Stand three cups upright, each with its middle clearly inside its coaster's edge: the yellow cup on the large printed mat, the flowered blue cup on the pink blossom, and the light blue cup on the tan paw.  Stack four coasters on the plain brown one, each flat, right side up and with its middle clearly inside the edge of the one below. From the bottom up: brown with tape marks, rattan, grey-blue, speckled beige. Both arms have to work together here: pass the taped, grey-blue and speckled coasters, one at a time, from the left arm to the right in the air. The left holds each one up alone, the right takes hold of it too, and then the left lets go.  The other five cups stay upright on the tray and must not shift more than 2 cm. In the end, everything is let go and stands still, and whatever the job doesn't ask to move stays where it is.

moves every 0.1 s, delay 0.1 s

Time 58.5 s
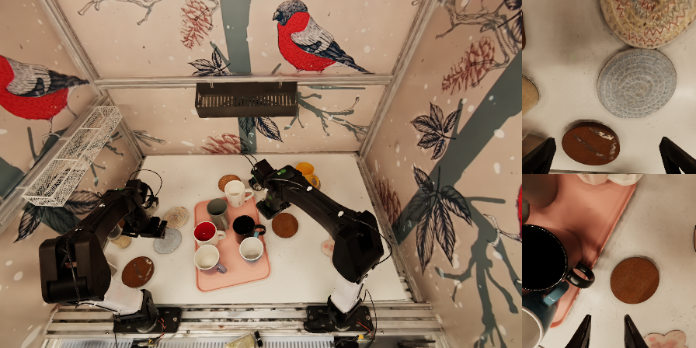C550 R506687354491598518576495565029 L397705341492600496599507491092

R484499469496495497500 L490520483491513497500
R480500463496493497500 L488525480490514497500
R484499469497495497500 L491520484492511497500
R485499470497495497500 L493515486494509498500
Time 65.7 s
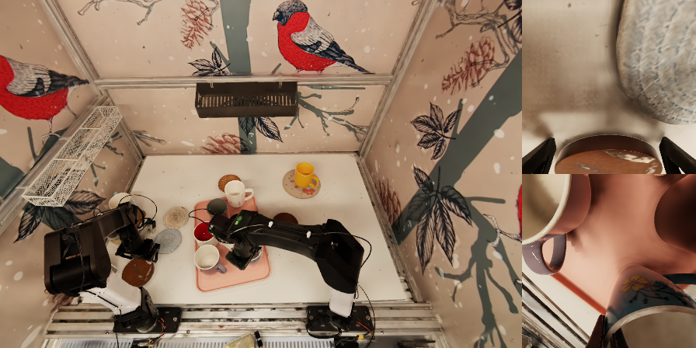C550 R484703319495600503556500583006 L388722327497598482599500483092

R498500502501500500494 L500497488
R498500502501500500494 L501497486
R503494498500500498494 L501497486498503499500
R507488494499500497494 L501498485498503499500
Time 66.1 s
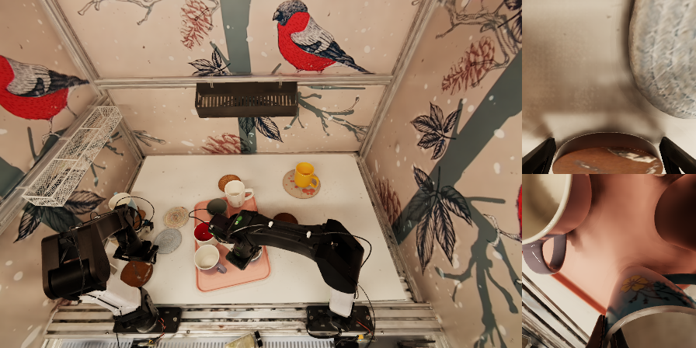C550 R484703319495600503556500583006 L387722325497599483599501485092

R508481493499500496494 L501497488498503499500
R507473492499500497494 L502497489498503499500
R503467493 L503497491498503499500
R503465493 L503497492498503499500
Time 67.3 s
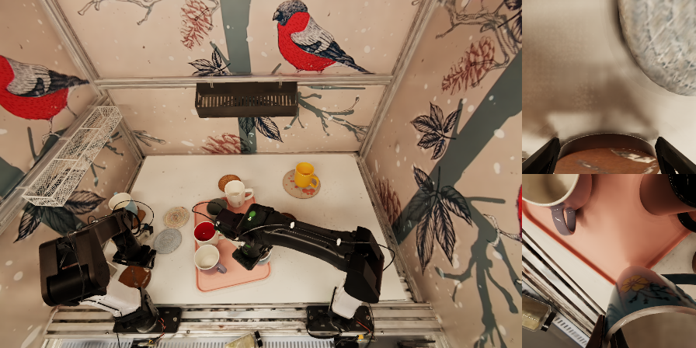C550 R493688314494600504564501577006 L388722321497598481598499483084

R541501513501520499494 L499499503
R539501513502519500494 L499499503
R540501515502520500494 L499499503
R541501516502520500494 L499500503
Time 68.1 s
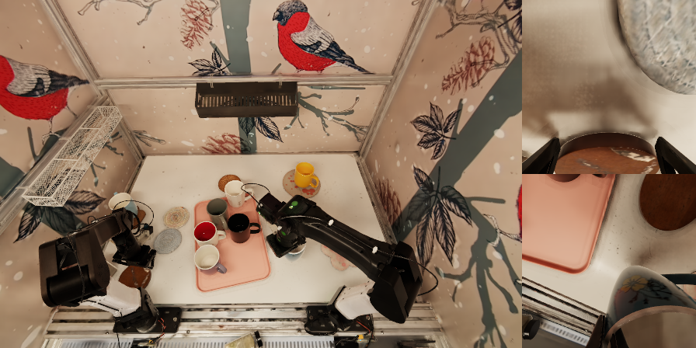C550 R518690323496600505589501546006 L388722321497598481598499483084

R541503514502518499494 L499500502
R540503514502518499494 L499500503
R538503513501516499494 L499500502
R539504514501516499494 L499500502
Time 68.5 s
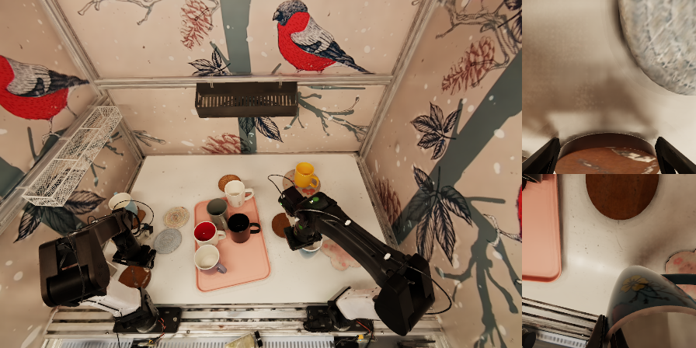C550 R531691327497600506597501526006 L388722321497598482598500482084

R540504514501516499494
R538504512501515499494
R538504512501515499494
R538504513501515499494
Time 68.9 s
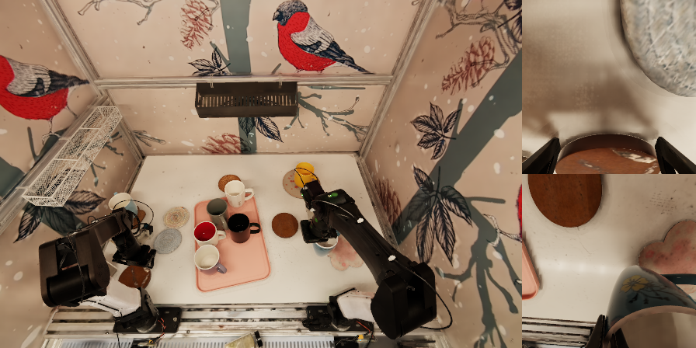C550 R544692331499600506600500506006 L388722321497598482598500482084

R536504513501514500494
R532504512501513500494
R527505510500510500494
R522506509499508500494
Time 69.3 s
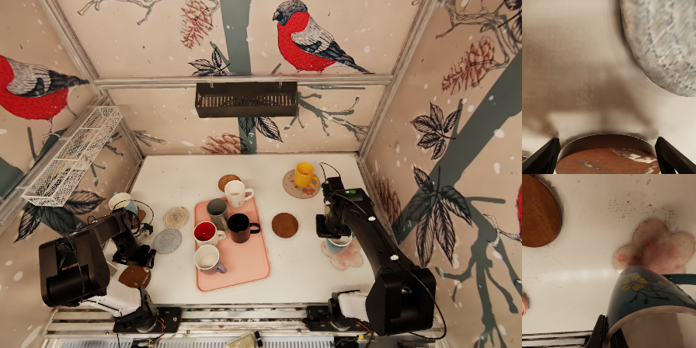C550 R556692335500600508599500489006 L388722321497598482598500482084

R518506508499507500494
R514504508499506500494
R510503507500504500494
R509502507500503500494
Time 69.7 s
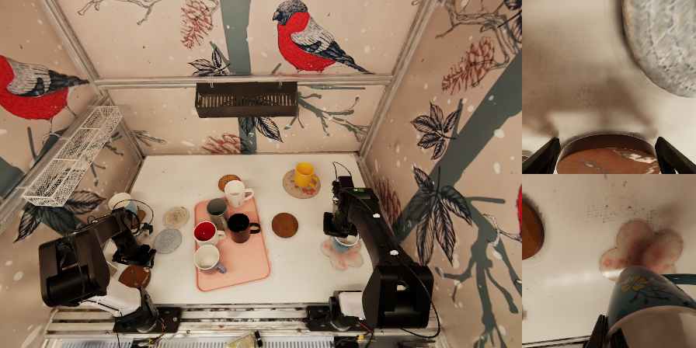C550 R562694336501600507598500481006 L387722322497598482598500482084

R509501507500503500494
R509501507500504499494
R510500508500504499494
R510499508501504499494
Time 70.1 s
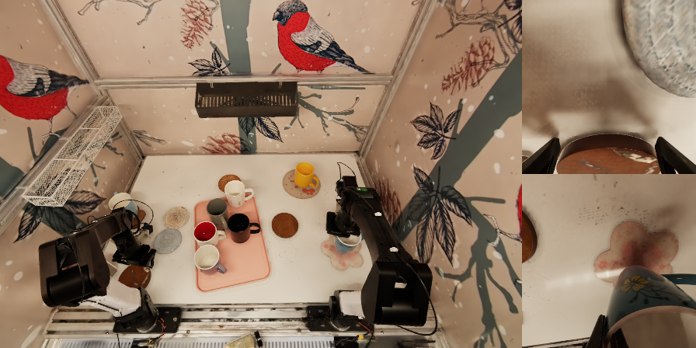C550 R564695337501600506597500477006 L387722322497598482598500482084

R508498508501504499494
R505497508
R503497507
R503497507
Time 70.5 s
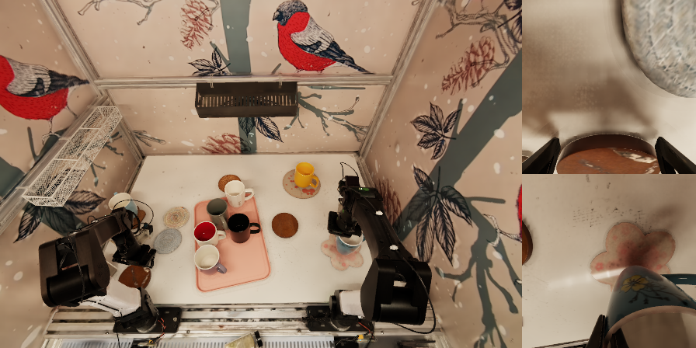C550 R566695337501600506597500475006 L387722322497598482598500482084

R503497507
R503497507
R503497506
R502498503
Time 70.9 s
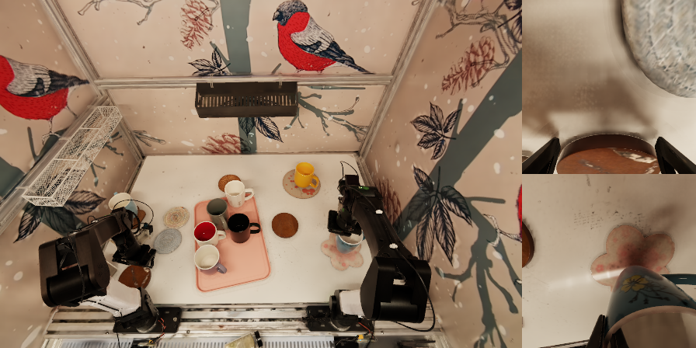C550 R566695339501600506597500475006 L387722322497598482598500482084

R502499501
hold
hold
hold
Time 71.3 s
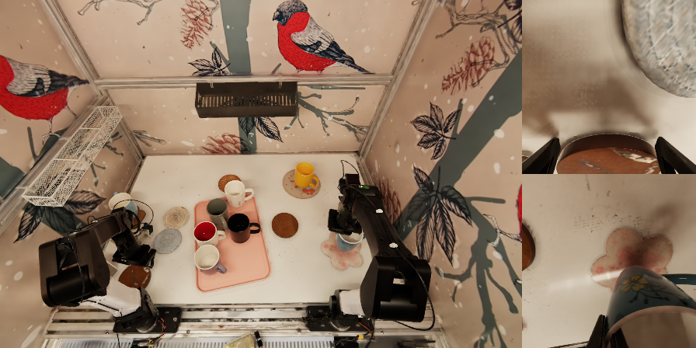C550 R566694339502600507597500474006 L387722322497598482598500482084

hold
hold
hold
R500508504502499500494 L500500499499500500508
R501515508504499500494 L500500499499500500508
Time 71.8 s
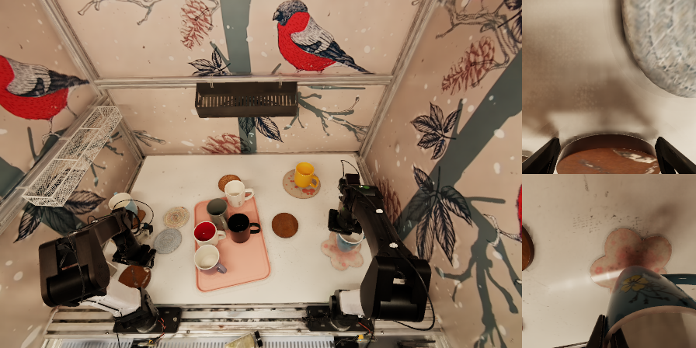C550 R566694339502600507597500474006 L387722322497598482598500482086

R501520507503499500494 L500500499500500500505
R500524502
R499523495498499501494 L501499498500502500500
R498522490496499501494 L502499497500505500500
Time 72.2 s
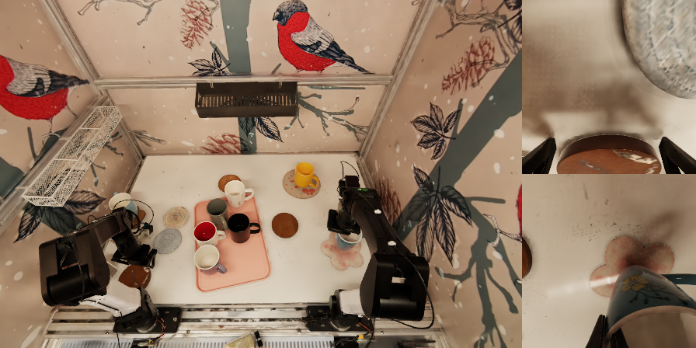C550 R567698341502599510596500473006 L387722322497598482598500482091

R498516491497499501494 L503499496500508500500
R498512492497499501494 L503499495500511500500
R498509495 L502499492500510500500
R498508495 L501500489499507500500
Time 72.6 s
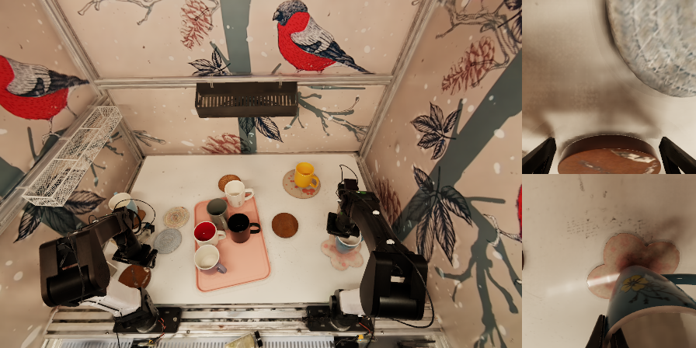C550 R567701340502600508596500473006 L388721322496598483597500477091

R498508494498499501524 L500501487499505500500
R498508494498499501524 L499502487499504500500
R498507494498499501519 L499501489499503500500
R498505495 L499501492
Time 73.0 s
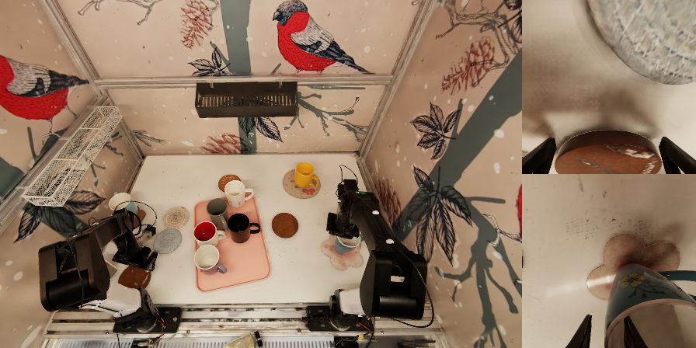C550 R567702340502600508596500473029 L388721320495598483596500473091

R498503496 L499501494
R498501498 L499501494
R498493493497499501500 L499501494
R497484488495499501500 L499501494
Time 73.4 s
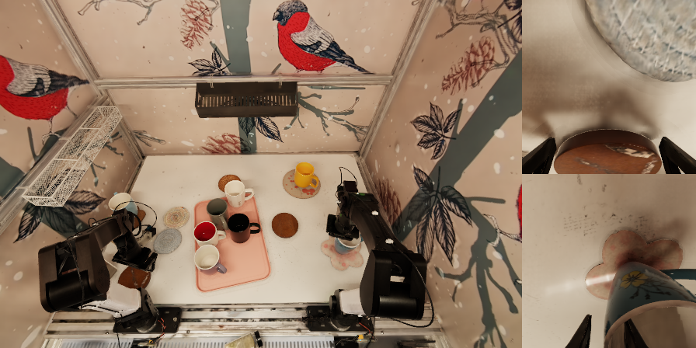C550 R567703339502600507596500474029 L388721320495598483596500472091

R498475487495500501500 L498500495
R498466491496500501500 L499500497
R497457496500500500500
R497452498501499500500
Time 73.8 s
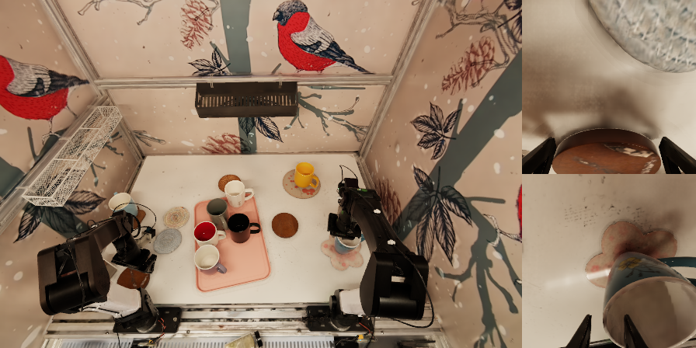C550 R567697337502600503597499474029 L388721319495598482596500472092

R488460502503496500500
R479471506503493501500
R466485505502487501500
R459492507501485501500
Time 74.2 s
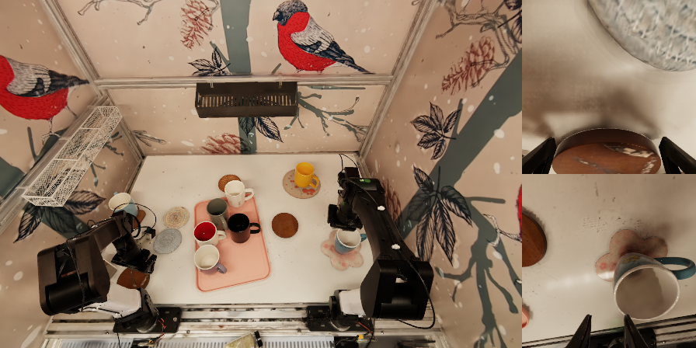C550 R563687340502600508598500480029 L388721318495598482596500471092

R463495507501487501500
R463496510501487501500
R461497513502487501500
R459496515503486502500
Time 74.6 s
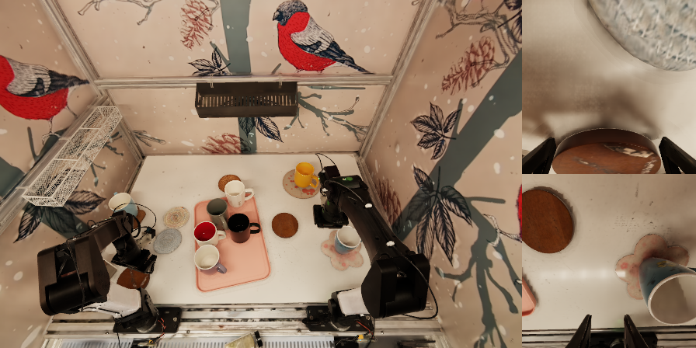C550 R552687341500600507600500498029 L388722318495598482596500471092

R457496517504485502500
R457496517504485502500
R458495517505485502500
R456496517504484502500
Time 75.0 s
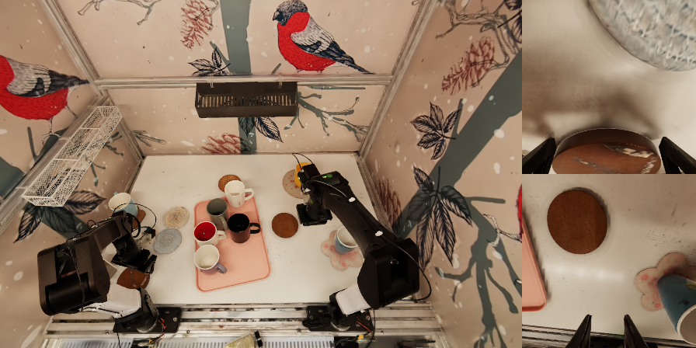C550 R539688344498600508599500515029 L388722318495598482596500471092

R455496518504483502500
R456496517504484503500
R455497517504483503500
R454496516504482503500
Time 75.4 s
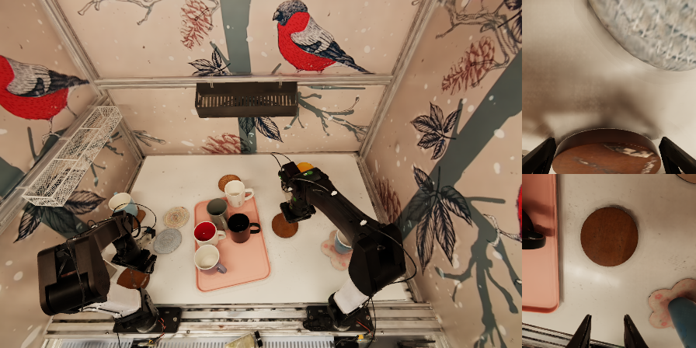C550 R527688349496599510595501532029 L388722318495598482596500471092

R454496516504483503500
R452497515504482503500
R452497514503481503500
R454497513503482503500
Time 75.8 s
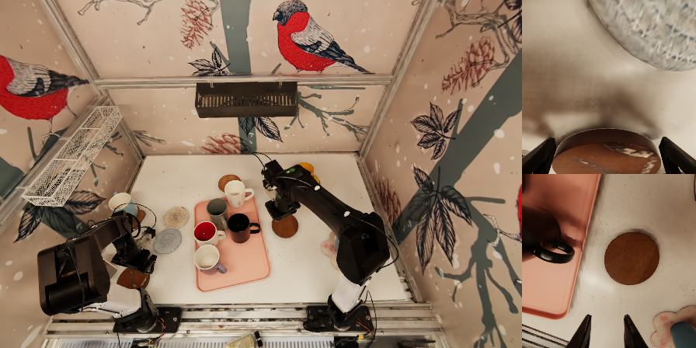C550 R514689353494599511588500548029 L388722318495598482596500471092

R452497513503481503500
R452497512503481503500
R453497512502481503500
R458498509501483503500
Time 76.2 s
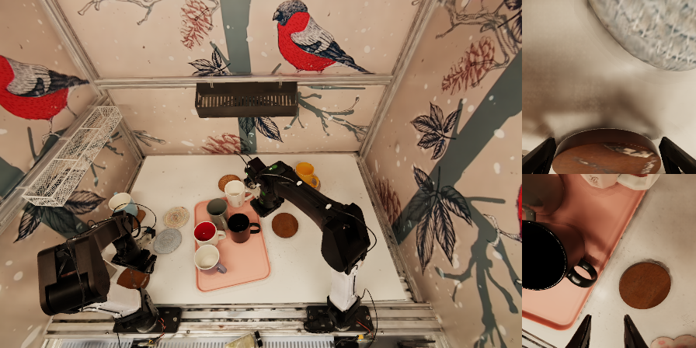C550 R501690357490599512577500563029 L388722318495598482596500471092

R465498506501485502500
R471499502500487501500
R475498500500489501500
R478498499499491501500
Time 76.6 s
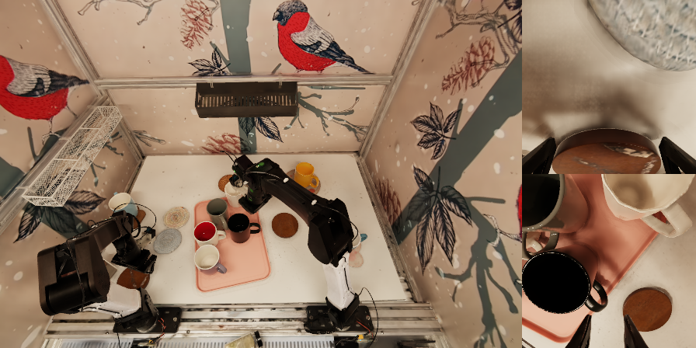C550 R491690361487598513568499574029 L388722318495598482596500471092

R483498498499493501500
R485499498499494501500
R486499497498494501500
R485499498498494501500
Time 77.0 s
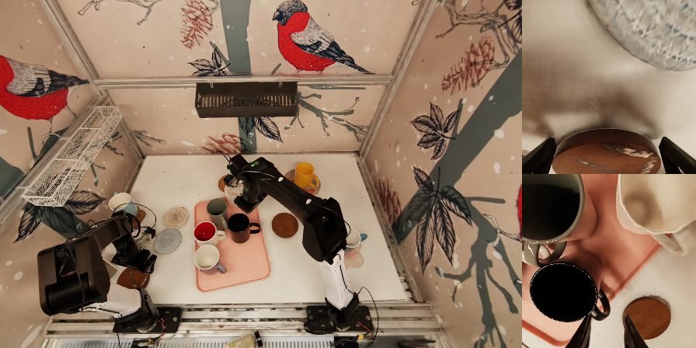C550 R487690362486598513563499577029 L388722318495598482596500471092

R484499498499494501500
R485499497499494501500
R488499496499495500500
R490499496498497501500
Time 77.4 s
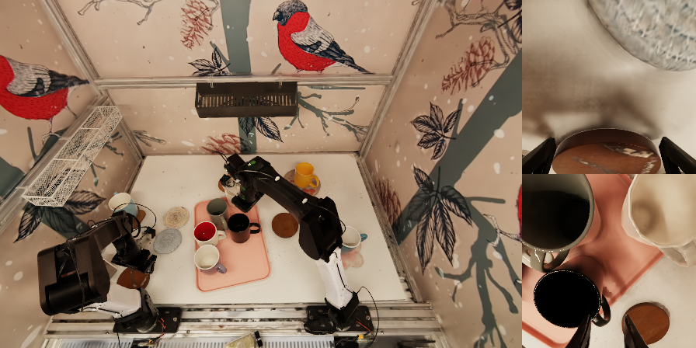C550 R484690363485598513560499580029 L388722318495598482596500471092

R492499496
R493499496
R493498496
R493498496
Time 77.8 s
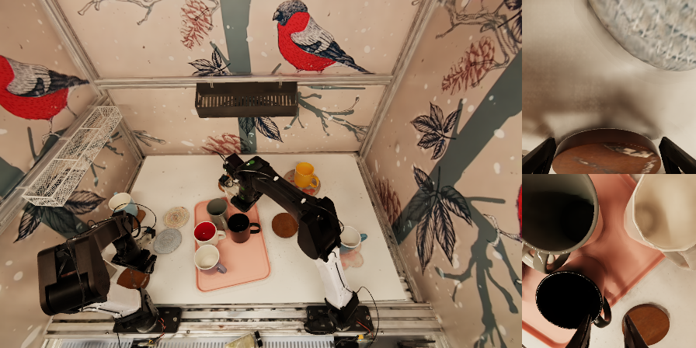C550 R484690363485598512559499581029 L388722318495598482596500471092

R494499496
R496500497
R498501498
hold
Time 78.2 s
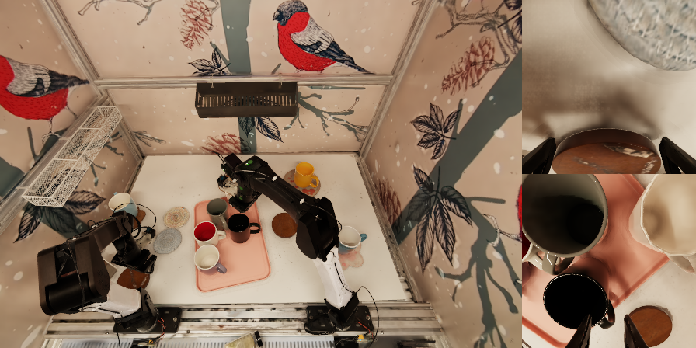C550 R482690362484598511558501581029 L388722318495598482596500471092

hold
hold
R496507504502500501500 L500500500500500500495
R491514509504500503500 L500500500500500500495
R491521508504500503500 L500500500500500500495
